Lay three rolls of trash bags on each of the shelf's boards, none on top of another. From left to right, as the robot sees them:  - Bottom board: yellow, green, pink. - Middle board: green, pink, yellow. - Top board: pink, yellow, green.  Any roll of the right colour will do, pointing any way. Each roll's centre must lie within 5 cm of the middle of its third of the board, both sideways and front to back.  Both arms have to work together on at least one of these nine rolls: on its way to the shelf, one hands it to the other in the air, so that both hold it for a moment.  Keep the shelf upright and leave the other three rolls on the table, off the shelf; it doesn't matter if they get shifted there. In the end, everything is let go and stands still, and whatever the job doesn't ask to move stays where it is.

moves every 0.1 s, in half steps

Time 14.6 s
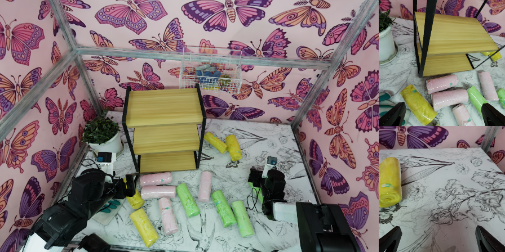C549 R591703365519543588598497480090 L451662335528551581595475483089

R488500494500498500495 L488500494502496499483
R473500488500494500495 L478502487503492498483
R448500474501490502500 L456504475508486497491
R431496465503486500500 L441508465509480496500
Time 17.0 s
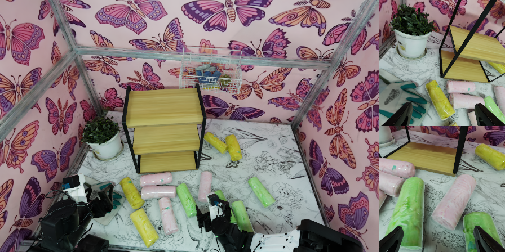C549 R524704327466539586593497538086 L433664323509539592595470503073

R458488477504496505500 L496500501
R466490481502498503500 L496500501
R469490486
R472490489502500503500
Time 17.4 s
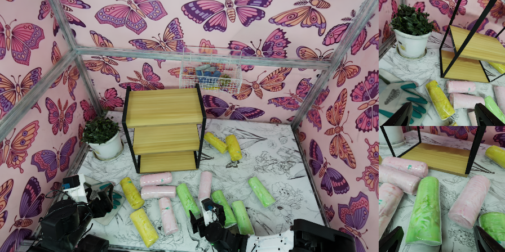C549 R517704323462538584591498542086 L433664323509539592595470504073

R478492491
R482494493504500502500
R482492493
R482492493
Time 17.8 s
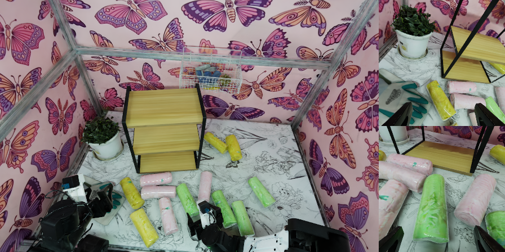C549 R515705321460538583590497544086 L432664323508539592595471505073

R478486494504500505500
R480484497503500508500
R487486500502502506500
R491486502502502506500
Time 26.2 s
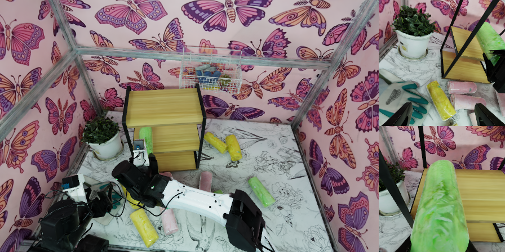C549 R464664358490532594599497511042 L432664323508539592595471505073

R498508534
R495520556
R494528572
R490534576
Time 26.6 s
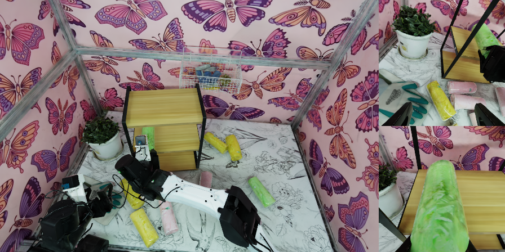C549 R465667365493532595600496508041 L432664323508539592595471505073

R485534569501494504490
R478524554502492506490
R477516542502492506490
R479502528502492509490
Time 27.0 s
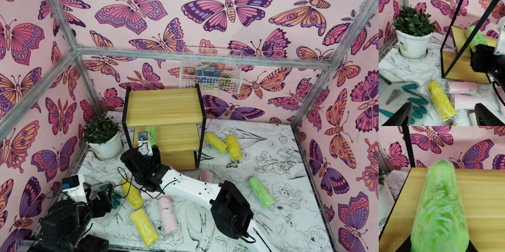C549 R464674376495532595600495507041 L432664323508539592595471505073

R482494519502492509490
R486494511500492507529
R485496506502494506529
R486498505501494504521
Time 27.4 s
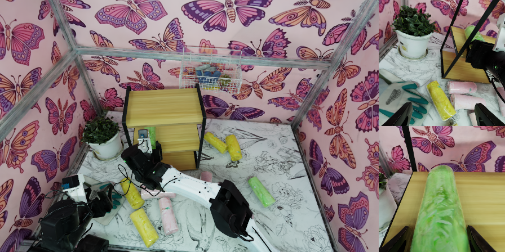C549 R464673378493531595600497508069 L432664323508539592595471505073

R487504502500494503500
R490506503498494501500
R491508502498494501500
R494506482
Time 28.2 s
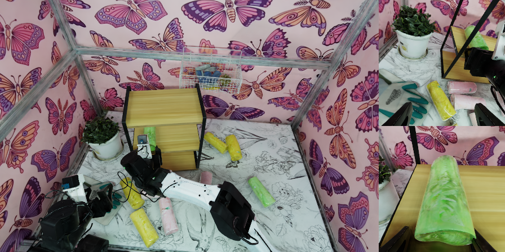C549 R463676371490532594599496511071 L432664323508539592595471505073

R510466400501496502508
R517466407502496503500
R525468411502498503500
R526470412502496506500
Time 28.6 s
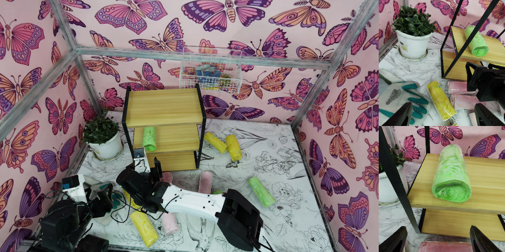C549 R463676358487533593599494516077 L432664323508539592595471505073

R522470410503494508500
R522478410502492509500
R519484413502492509500
R520494414502490509500
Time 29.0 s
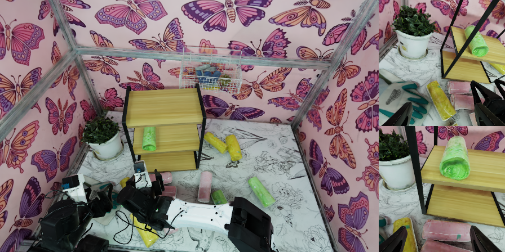C549 R464678343481535592597493523077 L432664323508539592595471505073

R520500417502488509500
R522504420502488509500
R519504423503488510500
R518506424501486512500
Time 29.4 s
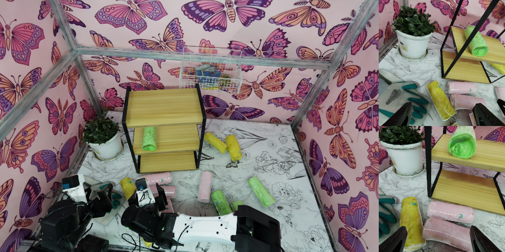C549 R467684331474536590595492531077 L432664323508539592595471505073

R518508424501484512500
R516510425500484513500
R513512425500482513500
R512514426500482513500
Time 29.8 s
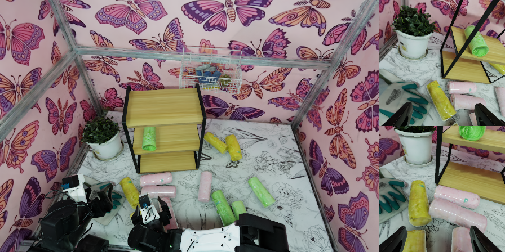C549 R469689321467536587592492539077 L432664323508539592595471505073

R512516423497480512500
R513516425497480512500
R513516425497480512500
R511514429497480512500
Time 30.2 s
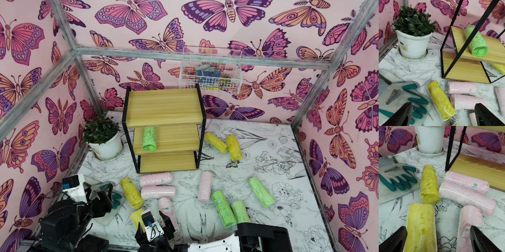C549 R471698308456537582587492549077 L432664323508539592595471505073

R510510437497482512500
R510504447497486512500
R509498456498488511500
R508496461497490510500
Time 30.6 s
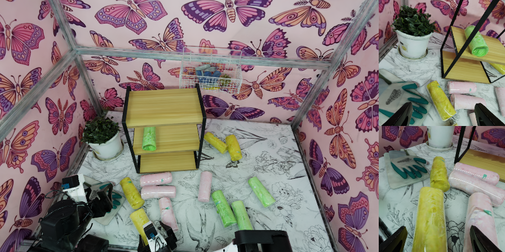C549 R472701301450537578583494556077 L432664323508539592595471505073

R509496468499492508500
R509498473498492507500
R511498474498494507500
R512500476498494504500
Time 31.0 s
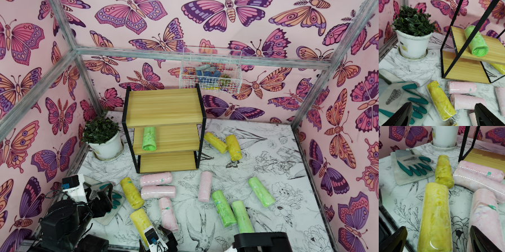C549 R472702298447536577581496558077 L432664323508539592595471505073

R512502476498494504500
R512504476497494502500
R513502480
R511500484
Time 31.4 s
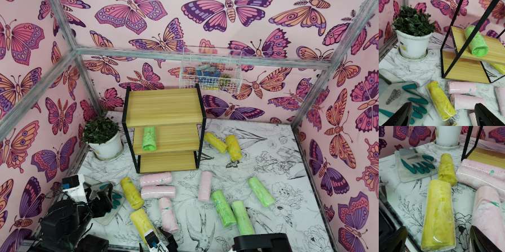C549 R472703296445536575580497560077 L432664323508539592595471505073

R512500489
R513498490
R513498490
R513498490
R508496491
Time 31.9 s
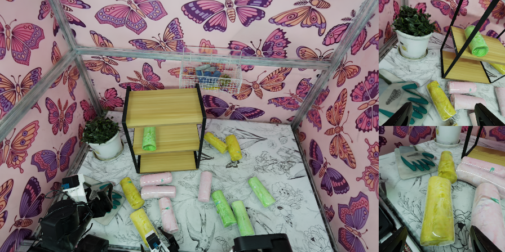C549 R473704295445537575580496560077 L432664323508539592595471505073

R504490495
R502490499
R500496500
R500502500
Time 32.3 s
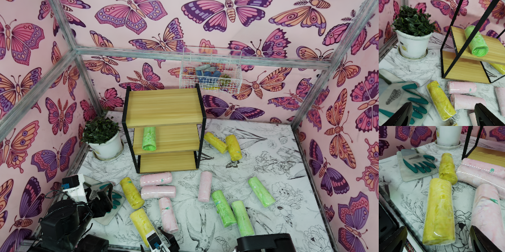C549 R473702294444536575580499561077 L432664323508539592595471505073

R500504500
R500504500
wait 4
R497512502
R492522503
R486538508
R480552510
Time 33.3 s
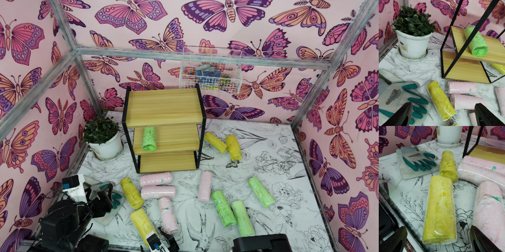C549 R473706294444537574579498561077 L432664323508539592595471505073

R479552516
R476544518
R474530522502500509500
R474526522502500509500
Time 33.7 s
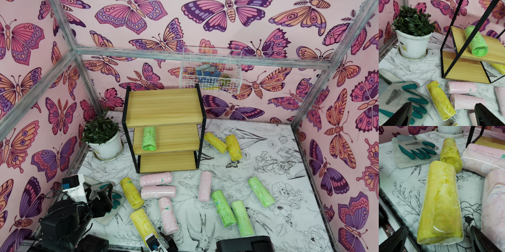C549 R471715295444538574579496561077 L432664323508539592595471505073

R477522520502500509500
R478520517502500506500
R479514516502500506500
R484512515
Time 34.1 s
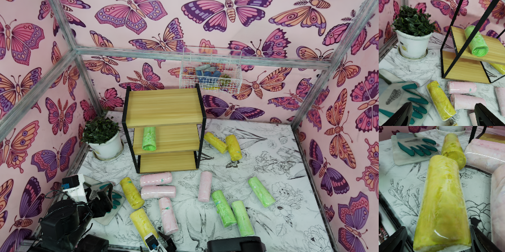C549 R470718296443537573579498562077 L432664323508539592595471505073

R488506514501502504460
R492506513501502502460
R495504514501502502466
R496504515501502502481
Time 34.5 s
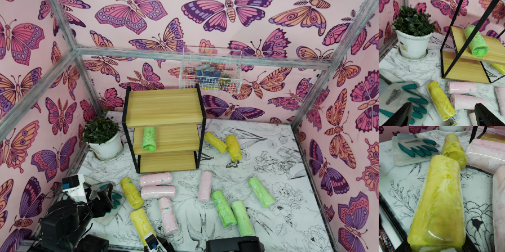C549 R469719297443537573578498562044 L432664323508539592595471505073

R496504515501502502482
R498504514501502502482
R498492511
R500478510
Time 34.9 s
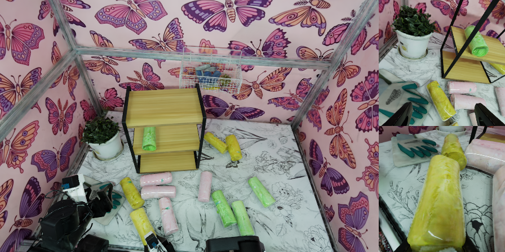C549 R469719297443537573579499562044 L432664323508539592595471505073

R502456506
R504432502
R509412498502502503490
R514406495505502504490
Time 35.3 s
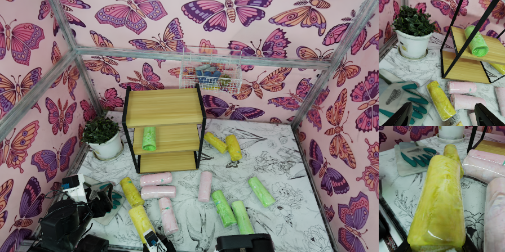C549 R469710297442536573579500562044 L432664323508539592595471505073

R522412503507504502490
R529418508509506498490
R534422522509510498490 L501510504496496498500
R535422533509512498490 L502518509495494496500
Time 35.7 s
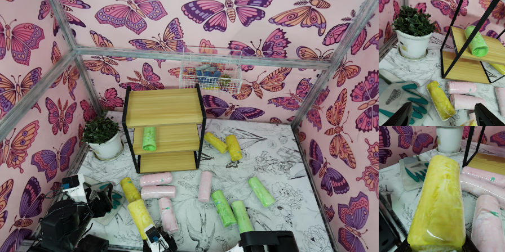C549 R471697298442533574579501561044 L433664323509539592595470504073

R536426548509514498490 L505538514491488492500
R536428558508514497490 L500556520487478490500
R535428566508516497490 L498566524483468488500
R531426564509514498490 L492566526485458486500
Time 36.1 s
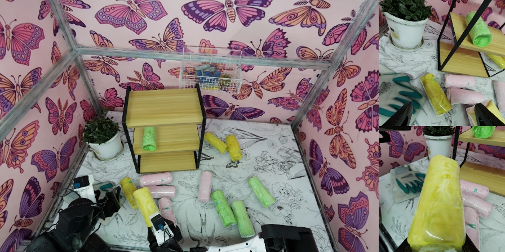C549 R476687306447531579583499556043 L437673325510546588594467507073

R525424563507512500490 L492560523489456488500
R521420564505510504490 L497558520493456488500
R518418564505510504490 L499552516496456488500
R518418564504510505490 L500552513499456488500
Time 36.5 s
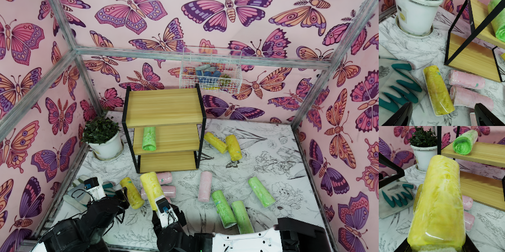C549 R480680315452530582586498551043 L440682327501553585591464521073

R518422564504510505490 L502550509500456490500
R521426567502508503490 L500550507503458490500
R523430570502510503490 L504548505503458490500
R523434570502510503490 L504548505506460491500
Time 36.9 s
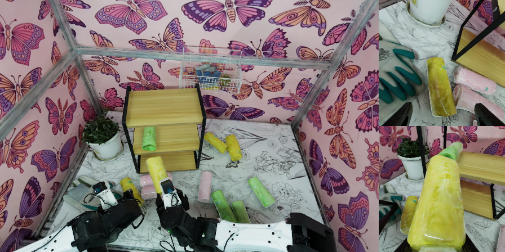C549 R484671328458529586590498544043 L444693328488558581584463539073

R523442573502510503490 L505544504506462491500
R524450575500510503490 L503542500507466492500
R525458579500510503490 L500528500510472493500
R525464579500512503490 L496520498509478496500
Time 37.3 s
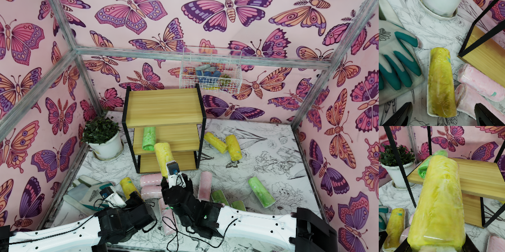C549 R489666340465530589593499537043 L447701328479560578576460551073

R525474579498514501490 L490508500509484498500
R523486580499516498490 L484500499507488502500
R527492575498518497490 L483496498508494507500
R530492563499520498490 L482496499506496511500
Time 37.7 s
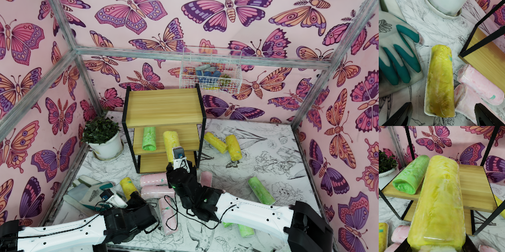C549 R494665353474531591596499528043 L448702329479560577571455554073

R527488549500518500490 L482496499505498514500
R527482539501518502490 L480496497504498515500
R528482534501518502490 L480498497502498513500
R529482528501518502490 L485500496501498512500
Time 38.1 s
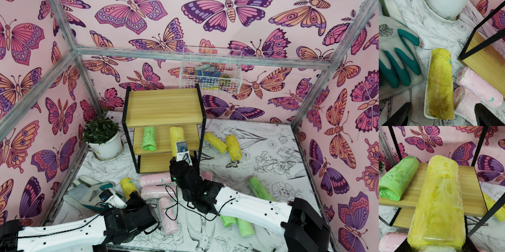C549 R497665357480533592597498522043 L447701329477557579571455554073

R527484525502516503490 L488500497499500508500
R522484523504514502490 L493502498
R521484522504514502490
R523484520504514502490
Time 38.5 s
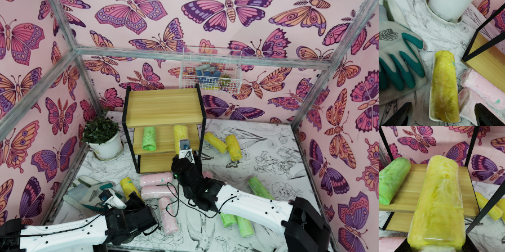C549 R500665359485533593598497517043 L445701328474557578573458554073

R523484520502514503490
R519482518504512505490
R515482516504510505490
R510482513504508505490
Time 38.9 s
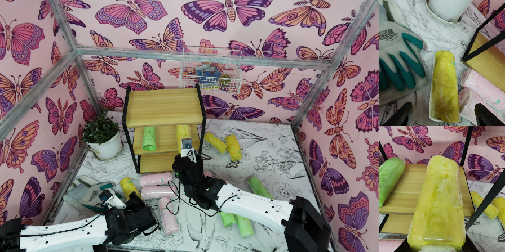C549 R502665361487533593599497515043 L445701328474557578573459554073

R507480512504508505490
R506480511504508505490
R506480511505508504490
R506484511504506502490
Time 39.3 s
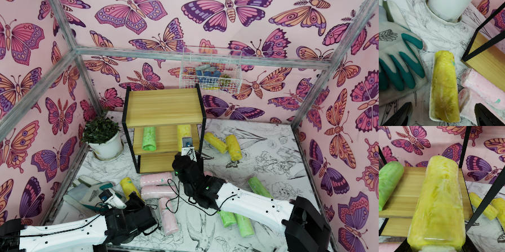C549 R503663361489532594599498513043 L445701328474557578574459554073

R505494506
R501498504
hold
hold
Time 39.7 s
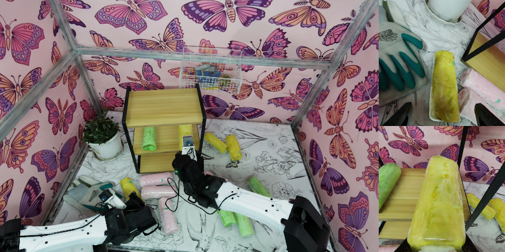C549 R503663362490532594599497511043 L445701328474557578574459554073

R497496500
R499496498
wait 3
R500504510 L501510504
R500510520501496502490 L499520508
R498522544 L499534516
